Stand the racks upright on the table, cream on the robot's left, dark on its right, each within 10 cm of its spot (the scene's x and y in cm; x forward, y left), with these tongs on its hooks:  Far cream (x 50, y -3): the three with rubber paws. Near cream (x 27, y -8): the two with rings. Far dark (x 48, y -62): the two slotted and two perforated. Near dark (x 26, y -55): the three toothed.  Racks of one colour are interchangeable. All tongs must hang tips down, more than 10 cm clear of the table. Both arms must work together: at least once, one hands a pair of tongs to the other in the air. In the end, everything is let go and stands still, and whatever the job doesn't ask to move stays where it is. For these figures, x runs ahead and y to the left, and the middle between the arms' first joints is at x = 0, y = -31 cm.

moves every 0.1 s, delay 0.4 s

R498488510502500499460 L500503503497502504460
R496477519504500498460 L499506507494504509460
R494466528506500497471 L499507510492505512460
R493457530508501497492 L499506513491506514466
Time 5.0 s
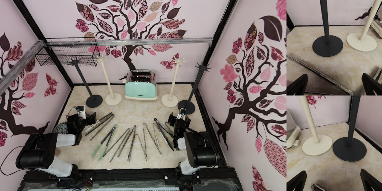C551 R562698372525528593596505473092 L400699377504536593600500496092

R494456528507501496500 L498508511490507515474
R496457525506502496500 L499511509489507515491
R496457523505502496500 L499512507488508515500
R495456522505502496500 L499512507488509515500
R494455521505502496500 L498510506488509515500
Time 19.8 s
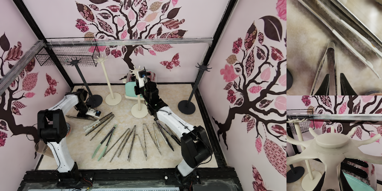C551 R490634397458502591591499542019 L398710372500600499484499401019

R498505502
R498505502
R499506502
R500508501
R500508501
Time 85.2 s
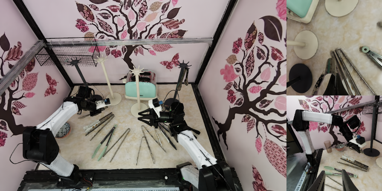C551 R493643337400499505504519598030 L431685374538586535527526407003

R497500505 L532451498512501478498
R497500504 L535447497512501475498
R497500503 L528454497511501479498
R497500502 L531451493509503477498
R498499502 L532447491509503475498
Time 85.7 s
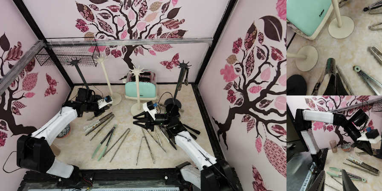C551 R487644331400499497497520598030 L443676372555572543538524411003

R499498501 L536445485507505472498
R500497500 L538443479507507470498
R500496500 L537440477506509470498
R500498499 L535439475505510470498
L525446482507508477498
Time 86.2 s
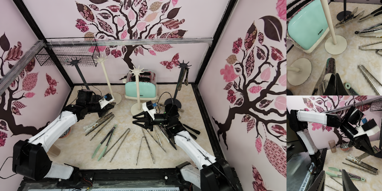C551 R486644332400500499499521598030 L453669368570558543543514411003

L522447479507509478498
L522446474506510477498
L518452477506509481498
L518449472506512480498
L517447469506513480498
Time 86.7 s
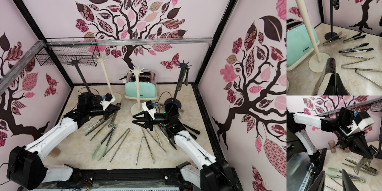C551 R486644332400500499499520598030 L464660360585539535539498408003

L514452471506511482498
L513452468506512483498
L511453468507512484498
L509455468507512484498
L506459474507510487498
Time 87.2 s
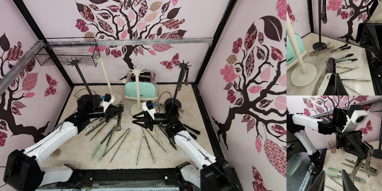C551 R486644332400500499499520598030 L472652351595522523527484405003

L506462478508508489498
L507465481509507490498
L507467482509506491498
L506469484509505491498
L504472486509504492498
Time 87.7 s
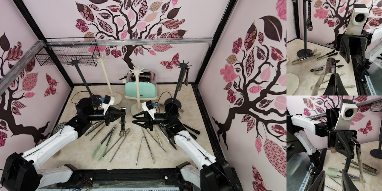C551 R486644332400500499499520598030 L476646342599510511513475404003

L504473487509503492498
L504474487509503493498
L504474488509503493498
L501475491509502493498
L499476493509501494498
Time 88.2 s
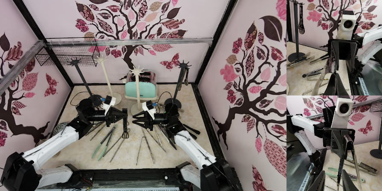C551 R486644332400500499499520598030 L479642338600506505506474404003

L498477494510501494498
L498479495509500495498
L498479495510500495498
L498479495509500495498
L498480495509500495498
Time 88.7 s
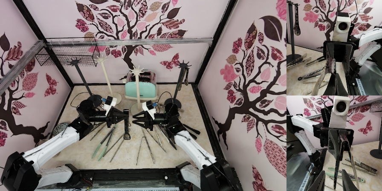C551 R486644332400500499499520598030 L481641336600504502503473404003

L498482496508500496498
L499488497505500497498
L500495500
hold
hold
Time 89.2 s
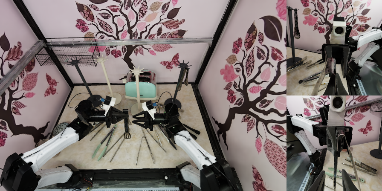C551 R486644332400500499499520598030 L481638335600501502502477403003

hold
hold
hold
hold
hold
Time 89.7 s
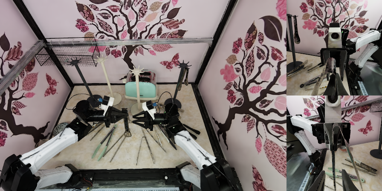C551 R486644332400500499499520598030 L480635334600498501501481402003

R493503501502500501500
R486508502505500501500
R480507503504500500500
R479506507503502500500
R482502508502504500500
R488498509503504501500
R490495510503504501500
R490494510503504501500
R489494509502503501500
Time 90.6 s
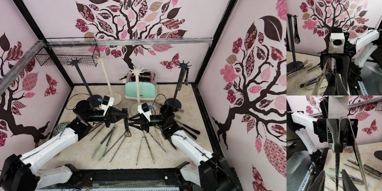C551 R480646330400500495495518598030 L481636334600499501501481402003

R489493509503503501500
R489493509502503501500
R489493509503503501500
R492493509503503501500
R495494509503503501500
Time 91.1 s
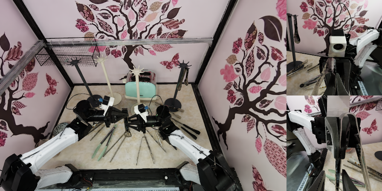C551 R477647330400500496496518598030 L481636334600499501501481402003

R497494509502503501500
R497494508502503501500
R497494508502503501500
R497494507502502501500
R498494506502502501470
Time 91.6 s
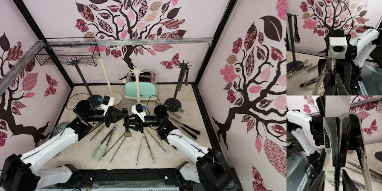C551 R474647330400500496496517598030 L481636334600499501501481402003

R499496504502501500470
R499498502501501500488
hold
hold
hold
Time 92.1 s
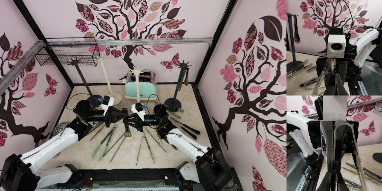C551 R474646332400499498498516599008 L481636334600499501501481402003

hold
hold
hold
hold
hold
hold
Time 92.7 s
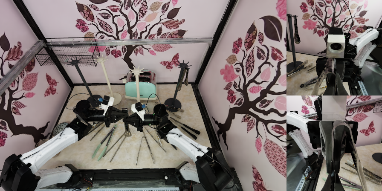C551 R474646332400500498498516599003 L481635334600499501501481402003

L500501499499500500517
L500501499499500500517
L500501499499500500513
R501500498
R502500497
R502500497
R501500497
R501500497
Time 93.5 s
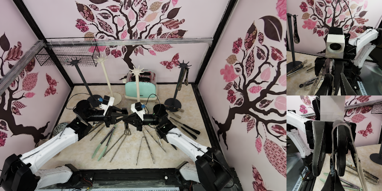C551 R473646333400500500500514599003 L481635334600498501501480402018

R501500498 L485501500
R501500498 L470501499
R513500502499501500498 L458500502501498500527
R524500505499502500498 L454497503502497500527
R522500503 L470498500501499500515
R514502511498508499498 L476499509501494500500
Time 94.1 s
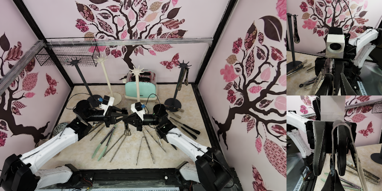C551 R473646333400500500500515599003 L479636334600499502501480402018

R505505521495513498498 L479499520501489500500
R503507523494514498498 L481498521501488500500
R504506530494518498498 L479497528502484500500
R505504536494521498498 L479495532502481500500
R504504533494520498498 L480495530503483500500
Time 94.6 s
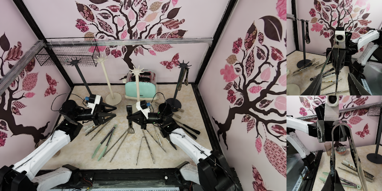C551 R479644335400498503503514599003 L466633338600497510509484402045

R506503537494522498498 L478494534503481501500
R507504539494523497498 L476492538504479501500
R507504536495520497498 L478493535503481501500
R509505537495521497498 L475496538503480501500
R511506537494523497498 L472497540502479502500
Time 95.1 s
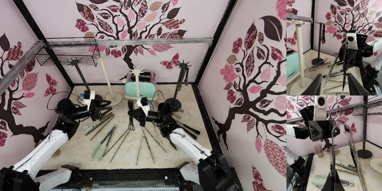C551 R480644344402500521521519596003 L458633348596497528527483405045

R510506533495521497498 L474496536502481502500
R513505534495522497498 L471495536503479502500
R514504535496522497498 L469495536503478502500
R513504531496520497498 L470496533502480502500
R515504532496521497498 L467496534502479503500
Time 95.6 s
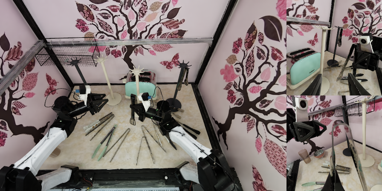C551 R482645355410504543542523588003 L450632360587497549548486414045

R516504532496522497498 L465496535502479503500
R515503528497520497498 L467496531502481503500
R517503528497521497498 L465497532502480503500
R518502528497522497498 L462497531502479504500
R517502525497520497498 L465496528502480503500
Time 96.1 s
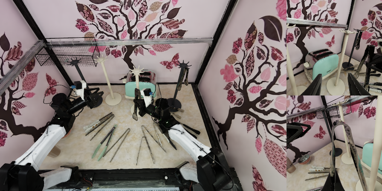C551 R487645365422508562562525575003 L440631372573497568567488427045

R519502525498521496498 L461496528502479504500
R521502525498522496498 L459496528502478504500
R519502523498520496498 L462496525501480504500
R521501522498521496498 L459497525501479504500
R523500522498522496498 L456497525501479504500
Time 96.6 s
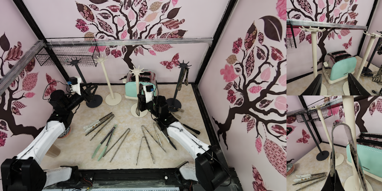C551 R492646374438512578578525558003 L429631382556498583583490444045

R521500519499520496498 L460497522501481504500
R523499519499521496498 L457498522500479505500
R524499518499522496498 L455498521500478505500
R522498516499520496498 L459497519500481505500
R523497515499521496498 L458498522500481505500
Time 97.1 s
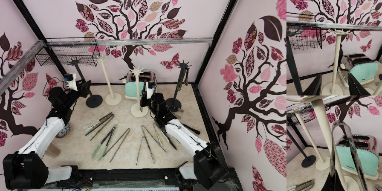C551 R499645382458515589590522539003 L416631391535500594594493465045

R524497514499521496498 L459499526500481505500
R523497513500520496498 L462499527500483504500
R526496513500523496498 L472499518500487504500
R530495513500526495498 L482498509500492503500
R532494513500528495498 L489495503501495502500
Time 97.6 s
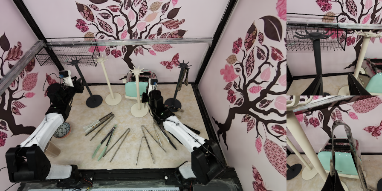C551 R506644388479516596597519518003 L402631399513501599599496487045

R535494511500530494498 L492493502501497502500
R536496508500530494498 L493494502501498502500
R536497505499531493498 L494495502
R536497503499531493498 L495497502
R535497501499531493498 L497500502
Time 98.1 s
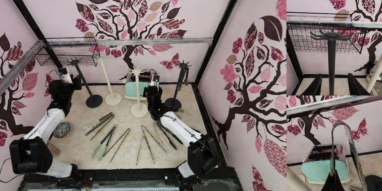C551 R514640393505515599599515492003 L396632404501503600600498499045

R535496499500531493498 L498502501
R534495498500531493498 L499501501
R534491498502531495498
R533487498503531496498
R532484498505530498498
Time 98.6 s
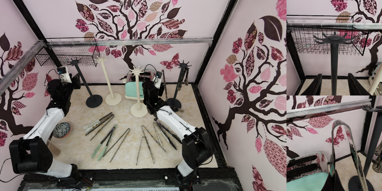C551 R525637397538512592591511461003 L394631404500502600600500500045

R531484498505528499498
R527489496503524499498
R523495498501518499498
R520500499499513498498
R518504502498510497498
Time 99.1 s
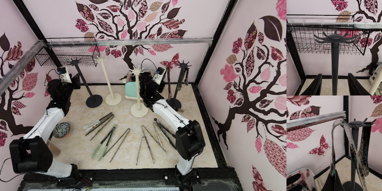C551 R533631398565505576575513435003 L394631405499502600600500501045

R516505503497508497498
R513504504498506498498
R512503504498506498498
R512502504498506498498
R510502504498505498498
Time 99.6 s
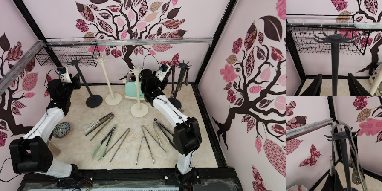C551 R540627399576502565564518425003 L394631405499502600600500501045

R508503502497504498498
R505504501497504498498
R504504500497504498498
R504505500496503498498
R504506500496503497498
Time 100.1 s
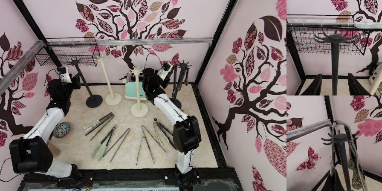C551 R543627400578502563561520423003 L394631405499502600600500501045

R504506500496503498498
R503504500497502498498
R502503500498502499498
hold
hold
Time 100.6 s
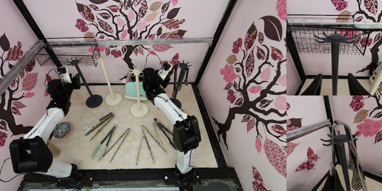C551 R543627401579502562561519423003 L394631405499502600600500501045

hold
hold
hold
R502498502500501500498
R505496505500502500498
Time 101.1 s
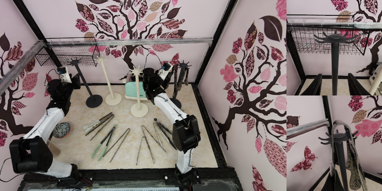C551 R544628401580502560559516421003 L394631405499502600600500501045

R508498509
R510501511
R515508514
R519511518
R514509512500490500498
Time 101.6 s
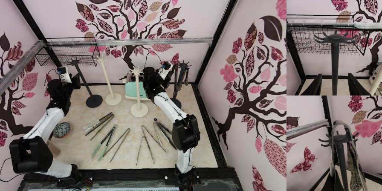C551 R545627401581502559558516420003 L394631405499502600600500501045

R507506504501482500498
R499504498501475500498
R496491493504471502498
R498481493507470503498
R498482494507470503498
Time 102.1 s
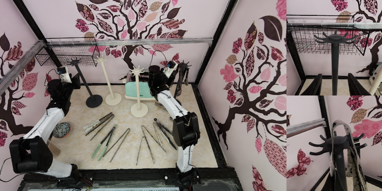C551 R553631406582503558557514419003 L394631405499502600600500501045

R496485495507470503498
R495487496506470502498
R495487495505470502498
R495487495505470502498
R494487494505469501498
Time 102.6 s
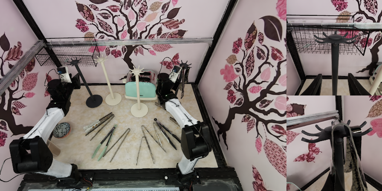C551 R555634404561506579578512439003 L394631405499502600600500501045

R492489493505468501498
R491490493505468501498
R491490493505468501498
R491491493505468501498
R490491492504468500498
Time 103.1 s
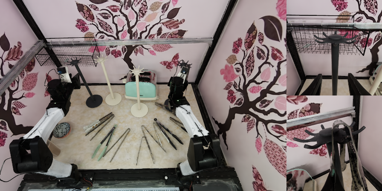C551 R557633402533507594593516466003 L394631405499502600600500501045

R489492491504468500498
R489492490504468500498
R489491490504468500498
R490491491504468500498
R489494495505469499498
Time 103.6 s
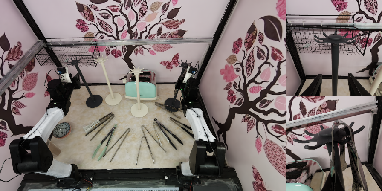C551 R560633402501507600598519498003 L394631405499502600600500501045

R486496495505470499498
R484495494505473499498
R483490493506480498498
R483488493506486498498
R484488493506490497498
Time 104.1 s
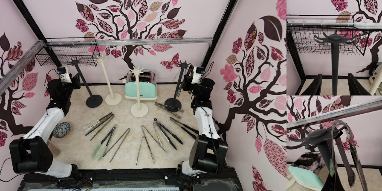C551 R563634401471507596594523526003 L394631405499502600600500501045

R487488494507492497498
R488488495506493497498
R489488496506493497498
R491490496506495498498
R494491497505497498498
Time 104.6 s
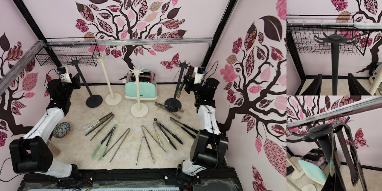C551 R563635401458507591589524539003 L394631405499502600600500501045

R496495499503499499498
R498499499
hold
hold
hold
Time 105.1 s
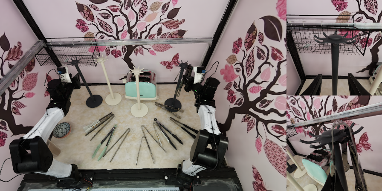C551 R561633400453503588587520545003 L394631405499502600600500501045

hold
R501502500
hold
hold
R500502500
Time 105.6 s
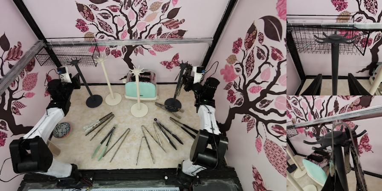C551 R560632400452502588587519546003 L394631405499502600600500501045

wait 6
R501503499
R500507499
R500506499500500500518
R500502500501500500518
R501497500502499499514
R501497501
hold
hold
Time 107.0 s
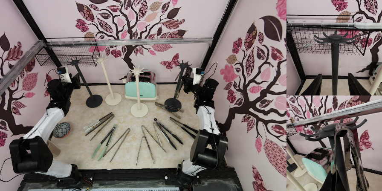C551 R560635399453504588587521545013 L394631405499502600600500501045

hold
hold
R508499488
R514499476
R508501466497499503500
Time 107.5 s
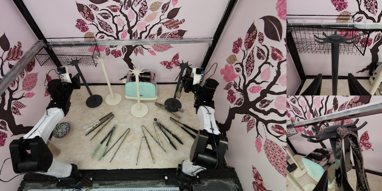C551 R560634399453503588587520545020 L394631405499502600600500501045

R497502461493497506500
R476507468487494510500
R464516476480493514500
R470521487481495513500
R469531490477496514500
